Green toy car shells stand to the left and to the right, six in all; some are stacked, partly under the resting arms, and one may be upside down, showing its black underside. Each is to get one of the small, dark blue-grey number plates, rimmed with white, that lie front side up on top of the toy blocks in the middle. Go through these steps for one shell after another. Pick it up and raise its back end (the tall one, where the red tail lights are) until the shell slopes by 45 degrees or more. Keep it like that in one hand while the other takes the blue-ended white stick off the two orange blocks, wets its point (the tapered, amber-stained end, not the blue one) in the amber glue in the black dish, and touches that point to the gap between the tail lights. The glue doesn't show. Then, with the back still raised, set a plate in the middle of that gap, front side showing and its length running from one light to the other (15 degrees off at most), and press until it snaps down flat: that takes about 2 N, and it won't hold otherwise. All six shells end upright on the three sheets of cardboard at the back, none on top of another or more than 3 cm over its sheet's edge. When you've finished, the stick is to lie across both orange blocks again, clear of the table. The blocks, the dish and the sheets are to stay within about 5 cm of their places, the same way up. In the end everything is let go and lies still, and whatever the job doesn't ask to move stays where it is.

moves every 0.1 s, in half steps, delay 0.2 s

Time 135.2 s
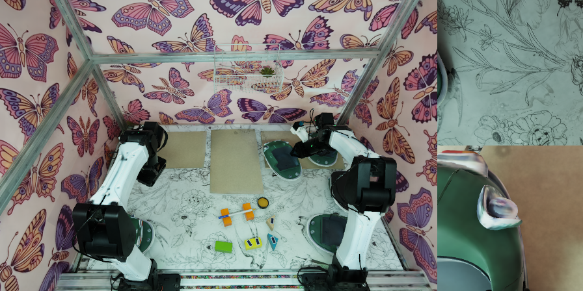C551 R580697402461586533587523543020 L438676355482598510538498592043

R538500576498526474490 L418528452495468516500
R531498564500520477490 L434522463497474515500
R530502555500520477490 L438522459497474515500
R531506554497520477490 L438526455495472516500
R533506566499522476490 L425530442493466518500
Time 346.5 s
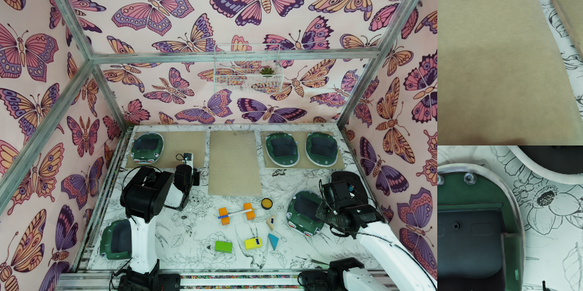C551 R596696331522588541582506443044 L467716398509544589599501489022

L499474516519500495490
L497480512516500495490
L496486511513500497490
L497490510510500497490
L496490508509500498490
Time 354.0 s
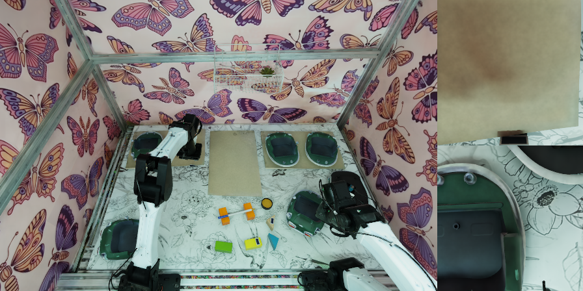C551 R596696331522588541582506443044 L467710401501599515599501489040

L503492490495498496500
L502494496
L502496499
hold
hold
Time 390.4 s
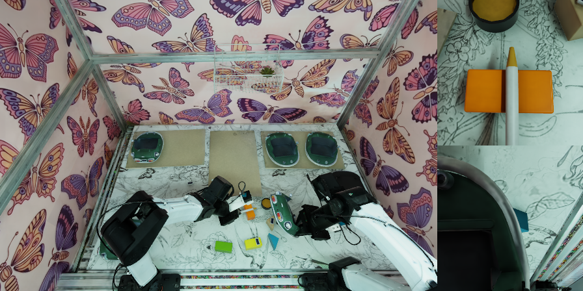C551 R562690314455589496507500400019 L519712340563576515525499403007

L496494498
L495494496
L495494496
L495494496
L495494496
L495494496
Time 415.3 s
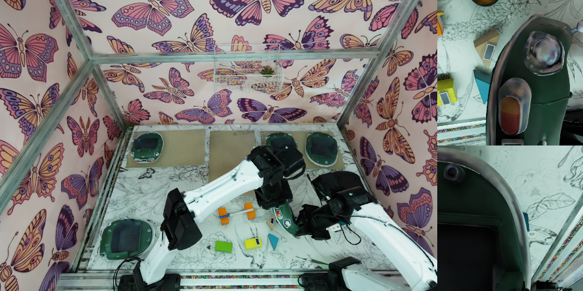C551 R563690314455589496507500400019 L546673329530595495595470512011

hold
hold
L499500498499500498514
L498500497499500498514
L498500497499500498512
L490502493
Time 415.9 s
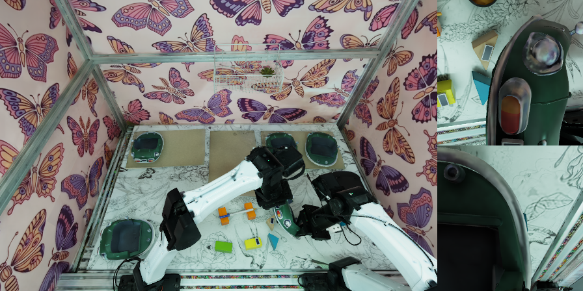C551 R563690314455589496506498400019 L547674329532595496594469512017

L490500493
L490500493
L484492492
L481486492
L477476493
L471468492
L464448495498498497500
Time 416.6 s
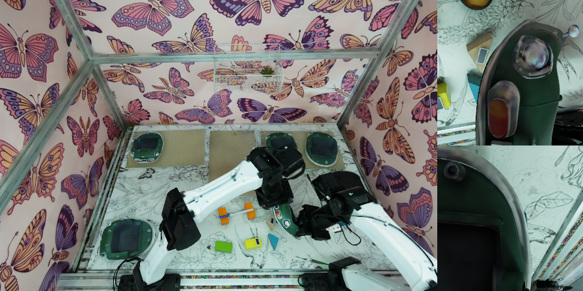C551 R563690314455589496506498400019 L547674329533594496594468511024

R504502495 L458430497498498491500
R506502491496502495490 L459432496498498491500
R509504488494502492490 L462440494500498493500
R515510486490504490490 L468450492
R517512487489504489490 L471454492
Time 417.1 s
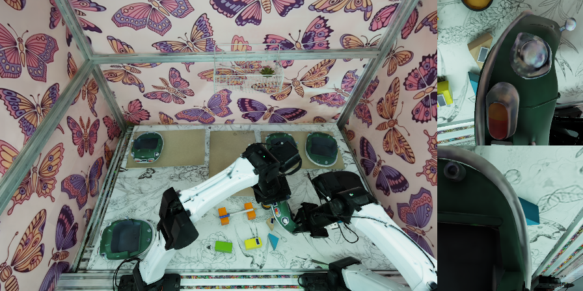C551 R560689316451587500509505401019 L546671330535593495593465512024

R517512487489504489490 L472454493
R516512488489504489490 L472454493
R517512489491504489490 L472456493
R515512493494504489490 L477460493
R510508507502504493490 L488478481
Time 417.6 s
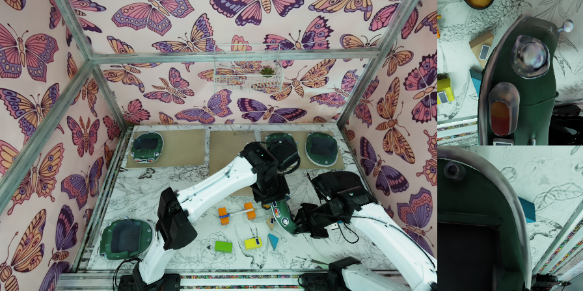C551 R561689315452588497509501400019 L544669331536593496593465513024

R505504514505504496490 L499500476495506504500
R500502513504504499490 L507512482494504505500
R500502513506504501490 L509510488494504502500
R499502511 L511510491
R498500507 L509516496
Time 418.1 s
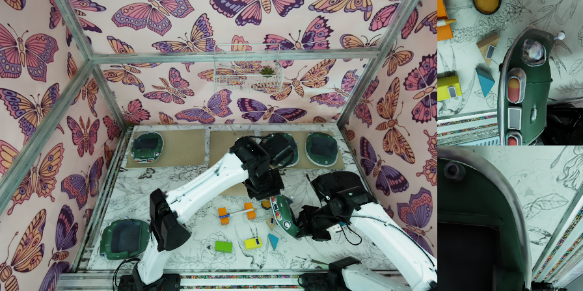C551 R563690313456590495509499400019 L540663331537593498592463513024

L509518498
L506514501
L503506500
hold
hold
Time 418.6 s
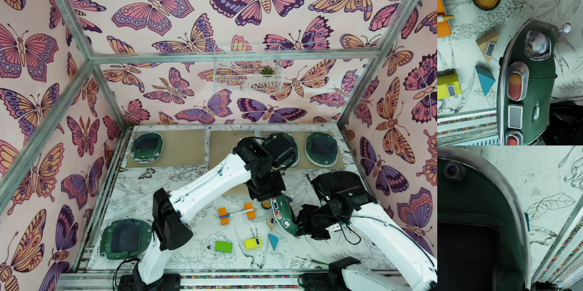C551 R563690314456590497508500400019 L541665331536593496593465513024

hold
hold
hold
L480502523502490503520
L460508543504482505520
L462508539502482506511
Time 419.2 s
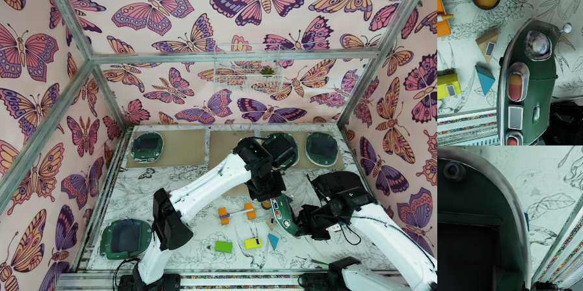C551 R563690314455589497507500400019 L541665330536593496593465513028

L445506553503476508500
L435496560506472505500
L425500563506468508500
R499498518503494498490 L416498564507466510500
R498494534509488496490 L416496564509464508500
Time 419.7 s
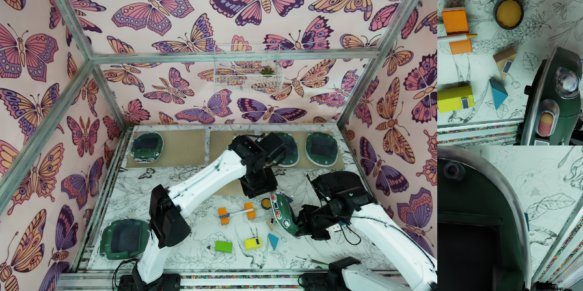C551 R563690314455589497507500400019 L533670339531595498593470523043

R499490551514482492490 L414498559509464508500
R497484552518482494490 L431494545508470507500
R498482560524480492490 L430494544508470507500
R497484565526476491490 L424496543506470508500
R499486574526474488490 L408502545506466511500
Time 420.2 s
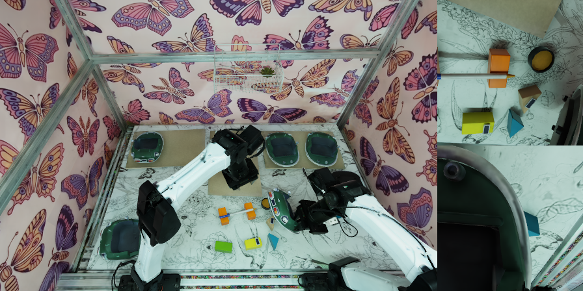C551 R562690320458591497514503401019 L521673348525597505589475538043

R499488561521476489490 L422498537506470508500
R497488565523476487490 L422496532507470510500
R497490568523474487490 L419498529507470510500
R495490579525470486490 L404502533506466511500
R498492567521476489490 L419498529506470511500
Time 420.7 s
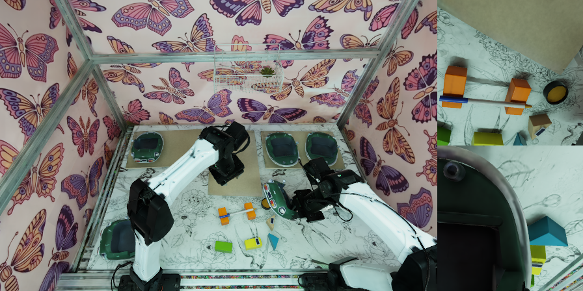C551 R562689329463593500524510404019 L509675354520598508584479550043

R497492568523474487490 L417498526506470511500
R496492571525474486490 L415500520506468511500
R495494582526470485490 L399504517504464512500
R496494571523476487490 L414498516506470511500
R496496574522474486490 L414498513506470511500
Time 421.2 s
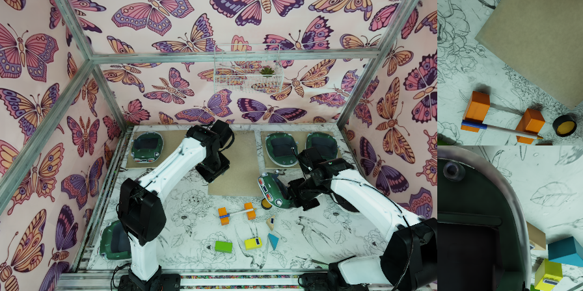C551 R561689340469595504538516409019 L495678360513599511576483563043

R496498576523472485490 L413502509504470512500
R493498586525470483490 L399506507504464515500
R495498572522476486490 L414502506504470512500
R495500572522474486490 L414500500505470514500
R494500578522474483490 L411502495504468515500
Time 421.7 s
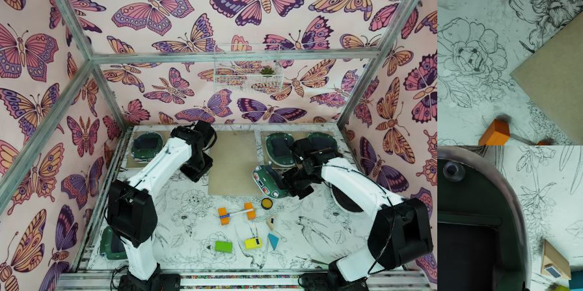C551 R560691352476597509553521418019 L479682362504599512564488576043

R493504589524470482490 L396506492502464516500
R493502576521476484490 L412502494503470513500
R493500576522474486490 L413502489503470513500
R490498579522474486490 L414504483504468515500
R485496592525470483490 L399508477502464516500
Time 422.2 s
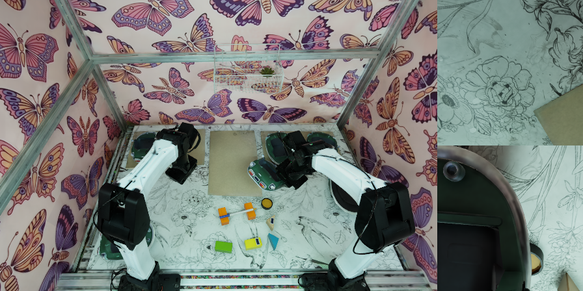C551 R559693362481597513564522426019 L466684362497599511553492584043

R487496578522476486490 L415502482501470514500
R485492579523474487490 L417502478502470516500
R485488582523474487490 L415504472502468516500
R480486596526470488490 L404510460499464518500
R482490579521476489490 L418502469499468516500
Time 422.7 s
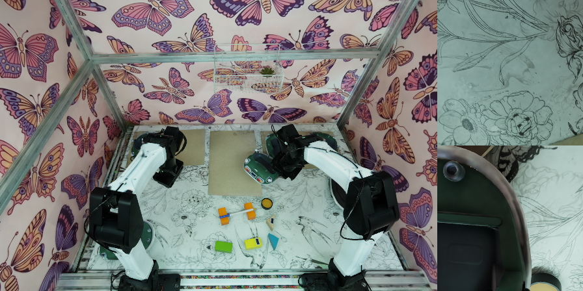C551 R557693374485597519575524438019 L452687359490599509540496592043

R483492576523474487490 L420504465499470516500
R481490580522474486490 L420506458499468516500
R478488593526472485490 L407510445498464517500
R482490579523476487490 L424502457499470516500
R483494573523476487490 L428504455499470518500
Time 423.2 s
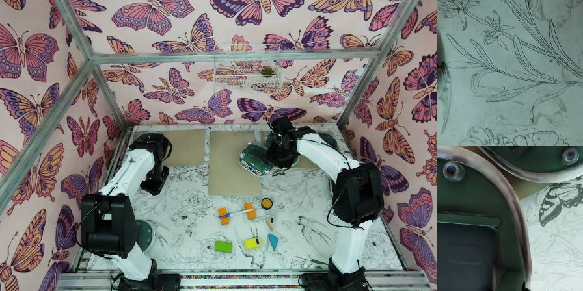C551 R554693387486596526584525452019 L439691353483598504523500597043

R481494577522474486490 L428508449499470518500
R477492591526472485490 L417512435495464519500
R480492576523478487490 L431504447496470518500
R482494572523478485490 L435504444496470518500
R480494576523476485490 L437506437496468518500
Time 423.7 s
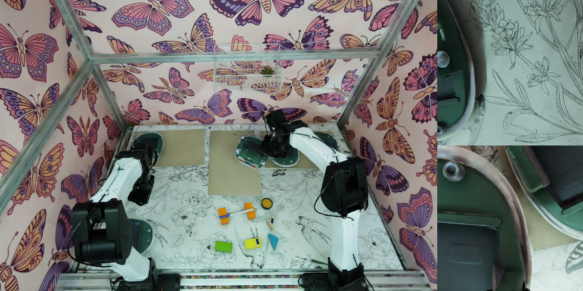C551 R551693399488593533591524467019 L426694345476597498506504600043

R475494589527472482490 L426512420493464518500
R482496572522478486490 L441504437495470516500
R480500576525476483490 L462498461498480514500
R477500585530472480490 L480492480499490511500
R478496583528474481490 L485492484500492510500
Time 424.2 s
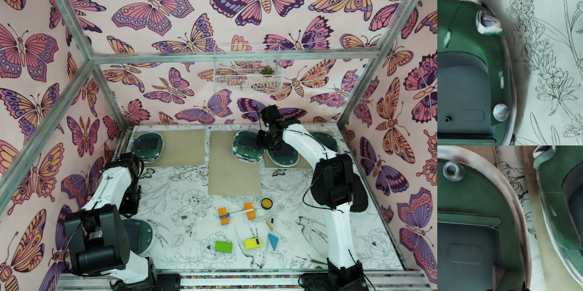C551 R548694410489591540596519482019 L416697336472595490489507599043

R475504589530472480490 L487492483497492510500
R475508589530472477490 L488492481499492508500
R482502575527478482490 L489494483498494507500
R483514563522484486490 L493496485496496505500
R486520554517488489490 L496498488
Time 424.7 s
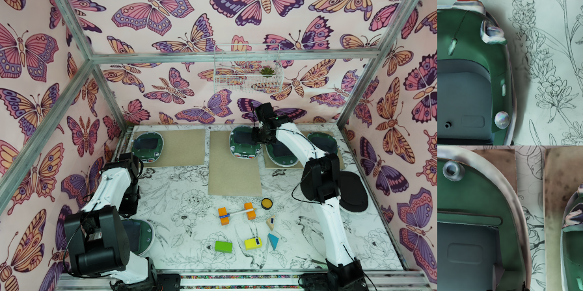C551 R544697423491587549599510500019 L415696335469595491487505599043

R485512552517492492490 L498500491
R487518543515496496490 L501502494
R490518533512498496490 L500502497
R491516527513500497490
R491514527513500497490
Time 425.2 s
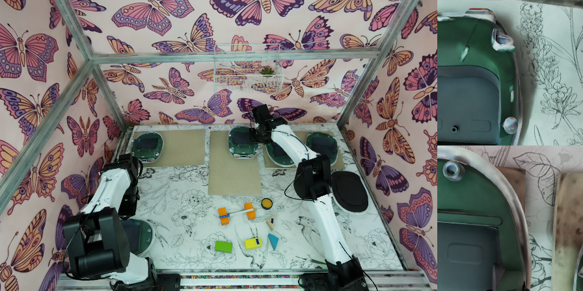C551 R543703428492586551600506506019 L414696334467594489485506599043

R491516524512500499490
R491516522512500499490
R491520522510500500490
R493522518509500498490
R493516520509500498490
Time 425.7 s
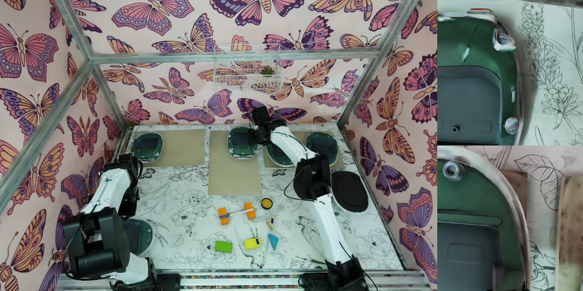C551 R542707429492585552600505507019 L414696334467594489485506599043

R493518518509500498490
R494518515508500497490
R495518514508500497490
R497516512506500498490
R496514511505500496490
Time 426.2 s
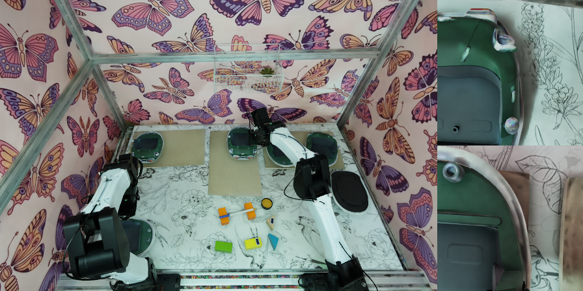C551 R542707430491584554600506507019 L414696334467594489485506599043

R497514510
R499512508
R499514508
R500514507
R501514504
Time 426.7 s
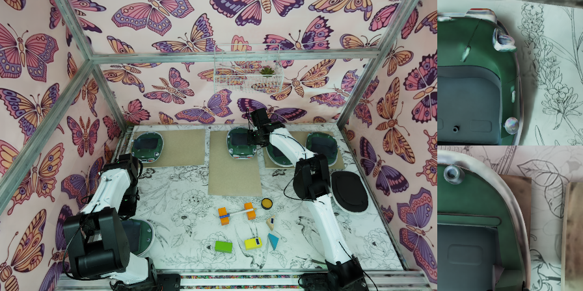C551 R541707431492583555600505507019 L414696334467594489485506599043

R503516500
R503514500
R503512498
R504508495
R505508494
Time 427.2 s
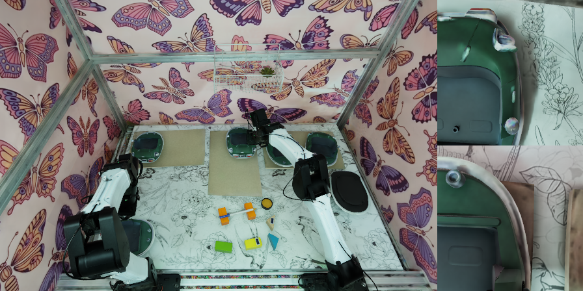C551 R541708433492582557600505507019 L414696334467594489485506599043

R505508494
R505508494
R505508494
R505508494
R505508494
R505506494
R505506494
R505508494
R502504493
R502500493
R502500493497500500520
R504500495497500500520
R504498495497500500518
R497490500
R496490498
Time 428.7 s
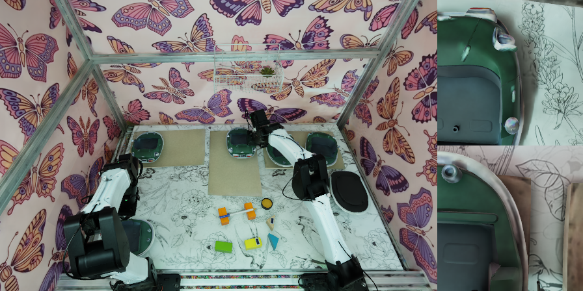C551 R541709432493583556600504507037 L414696334467594489485506599043

R494488499
R497470500 L494518495
R497452500 L486538491500498500500
R496438498 L483552491
R493426498506498505500 L483550498503498500500
R492424499509498506500 L485540507
R491428504510498507500 L489524511507500500500
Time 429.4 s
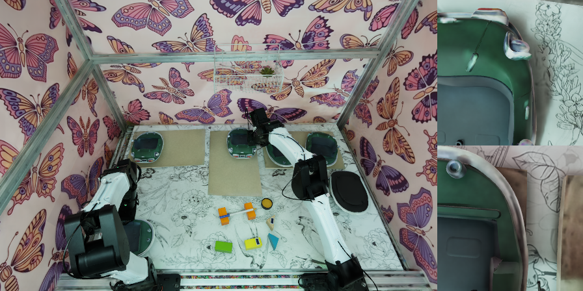C551 R542708430495585552600502507038 L412702330468594486483509598043

R492418506513500507500 L490518513506500501500
R491410504513500507500 L493516510
R491406504516500508500 L495520506
R488400504517500509500 L495518504
R488396507519500508500 L494518505
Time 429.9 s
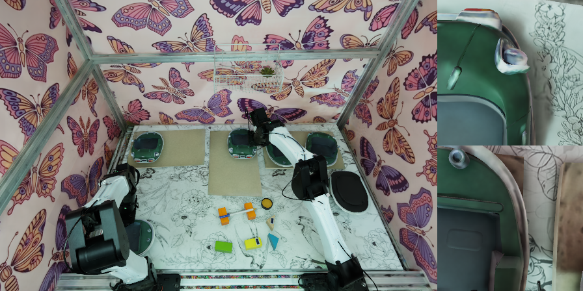C551 R543708428496587549600501507038 L411708331469594487483508598043

R488394507520500510500 L494516505
R486394508520500510500 L495516504
R484400509520500510500 L496510505
R484404512520500510500 L498506504
R484408515521500511500 L498502504
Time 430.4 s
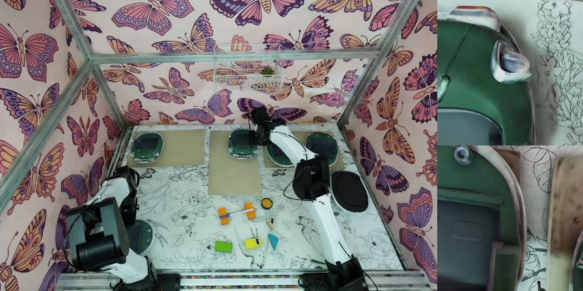C551 R544705426496588548600500507038 L410711331469594487483508598043

R485410517523500510500
R483408518523500510500
R483408521523500510500
R483412521523500510500
R487430520519500508500
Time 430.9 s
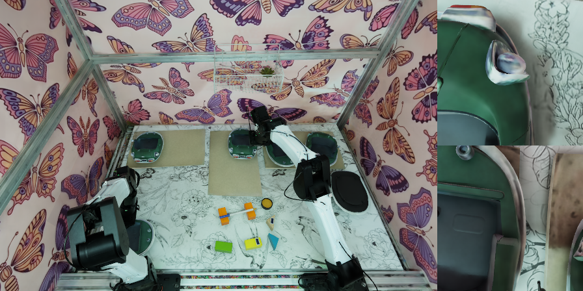C551 R544703425496588548600501507038 L410711331468594488483507598043

R493456513512500506500
R496486508505500504500
R500508503
R502514499
R500516497
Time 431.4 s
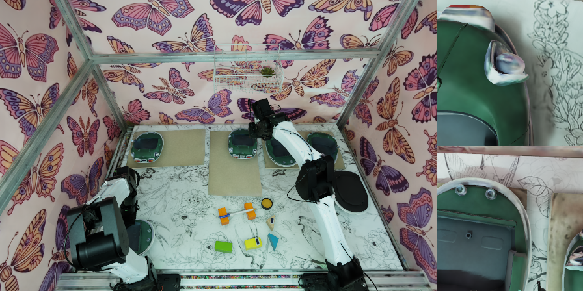C551 R542692428493582557600504508038 L410711331468594488483507598043

R500514497
R500514497
R500514497
R500514497
R500514497
R502514499
R503514498
R503514498 L500500500500500500460
R502514499 L500500500500500500460
R500506500 L500500500500500500478
L500500500500500500482
L500500500500500500482
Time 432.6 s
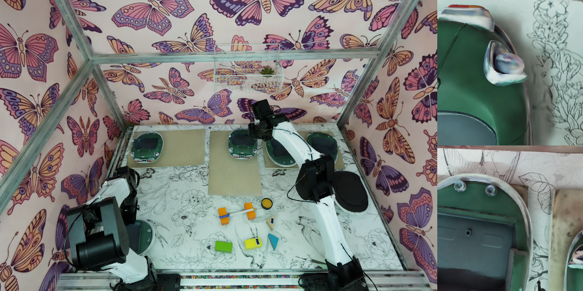C551 R541693428492583556600504508038 L410711331468594488483507598019

L500500500500500500482
R484502479495488494486 L500472500
R467502457492474486486 L500444500
R454502434487462480492 L507426500506510501490
R446496416485452477500 L512416503512518503490
R448476409487448477500 L523432497518532504490
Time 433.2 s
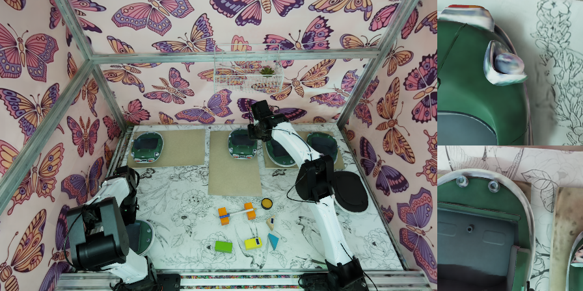C551 R540695426492584554599502512025 L410709331469594487483508598019

R453454410491446479500 L533450497520540503490
R462444411494446479500 L540468497520548503490
R463446412494446479500 L543476500522552503490
R468456409491446479500 L540476510526552505490
R470464405491444479500 L539472515529554505490
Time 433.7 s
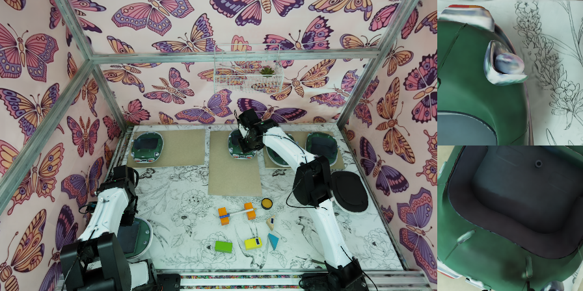C551 R530698410490590542591491541025 L414699329466594505501495600019

R476468400489444479500 L539470521532554506490
R481466399490444480500 L537470522532554506490
R482462401491444482500 L540470522534554504490
R485462398489444483500 L541468524534556504490
R488462399489444483500 L543466527535556506490
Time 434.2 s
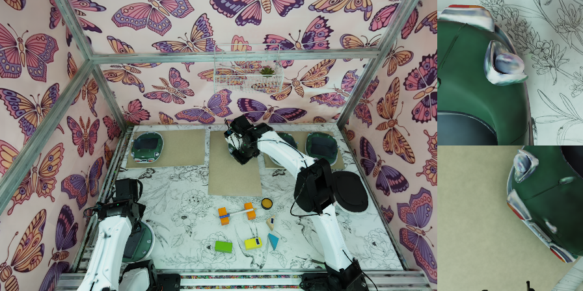C551 R523697394490594531572485568025 L421696327470591529531481593019

R491464399488442484500 L545464529535556506490
R495466395487442483500 L546462528536558505490
R500468394487442483500 L546460528538558506490
R503468392485442484500 L548458529539558505490
R507468391486442485500 L545456529540558507490
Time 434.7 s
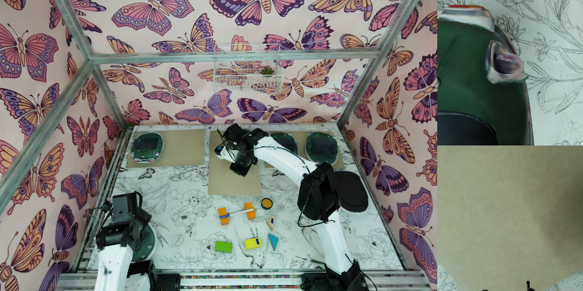C551 R519695377492597521544484588025 L428694326482584550558468575019

R511468393485442487500 L545452529542556506490
R516468392485442487500 L548450529543558507490
R518470393485442487500 L550446529545560506490
R523472392482442486500 L552444528546562508490
R526472392482442486500 L553444527548562506490
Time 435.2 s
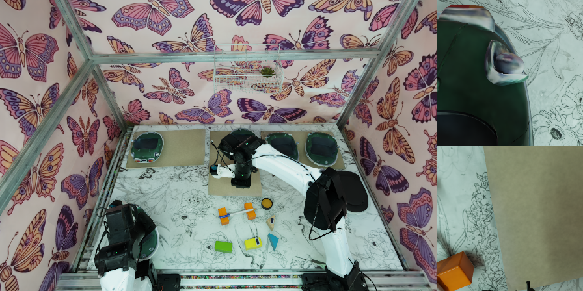C551 R518693360495599512512489599025 L435692325498575566576458549019

R528470395480442487500 L557446525549564508490
R526474419486456491500 L560448522549566508490
R523476445489472496500 L560448519550568509490
R520478467492484496500 L562446518553568510490
R518480474493490498500 L562446515554568509490
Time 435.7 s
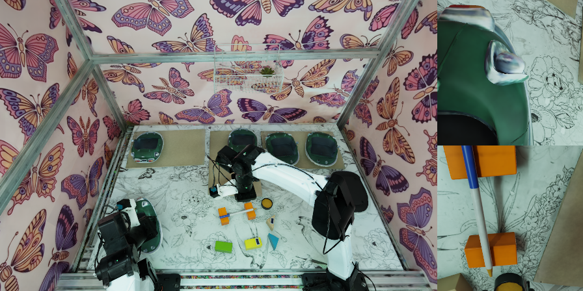C551 R520691345499600504481496598025 L442690326519564575586453519019

R517480477493492498500 L563448513554568509490
R516480478494494499500 L560448509554568509490
R514482479496496498500 L559450508553566507490
R511486484 L558450506554566509490
R506496491 L558450506556566507490
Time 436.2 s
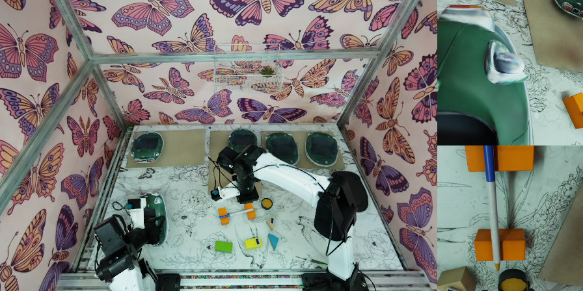C551 R521689343500600502477498597025 L451688326545550574586453479019

R501504494 L555448506558564506490
R499506498 L554448504559564505490
R499506498 L555448503561564504490
R498506501 L554448501561562504490
R498504501 L552446503564562504490
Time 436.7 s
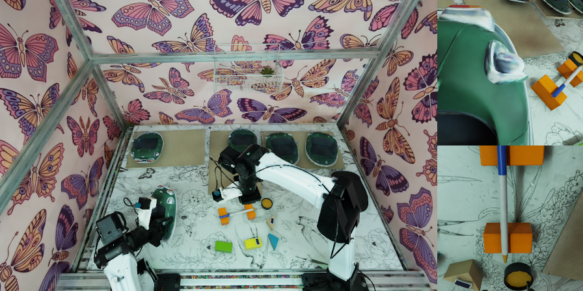C551 R522688341501600501476499597025 L458688326566540564575458449019

R498502504 L548442503564560501490
R497502502 L545438506566558500490
R498502504 L542434508563554497490
R497502502 L538436506561548494490
R498502504 L532442506554540491490
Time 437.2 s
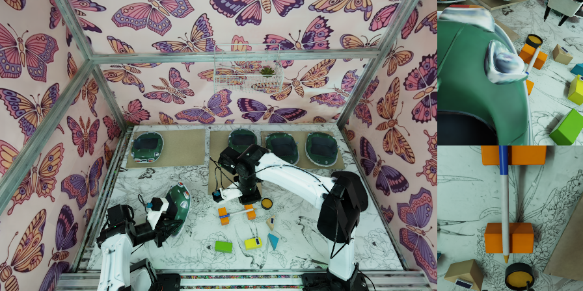C551 R522688341501600501476500597025 L467688325584533543553471420019

R498502504 L525444506545526490490
R498502504 L522446506541522488490
L523448507537524486490
L526448508535526486490
L526448508533528484490
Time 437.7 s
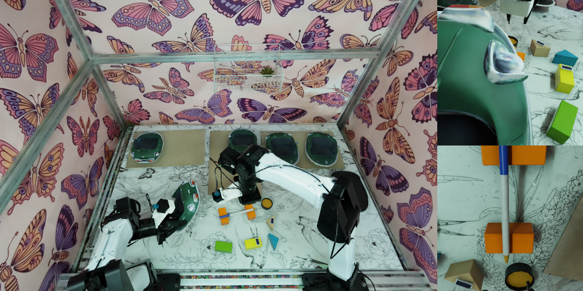C551 R522688341501600501476500597025 L471686324591530529535486407019

L520450507531518484490
L514450509525510483490
L512452509521504484490
L510454510517502482490
L509454511517502482490
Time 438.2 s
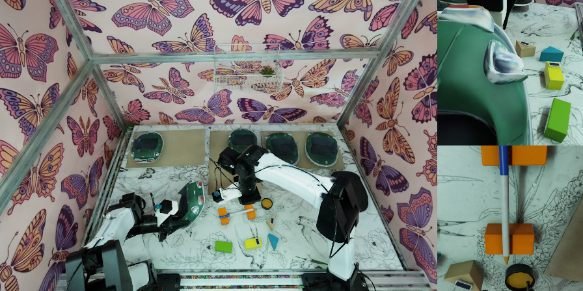C551 R522689341501600500476500597025 L474685324594529520522494403019

L509454511517500482490
L509458511512500483490
L506466508509500486490
L503476508506500488490
L502486506504498492490
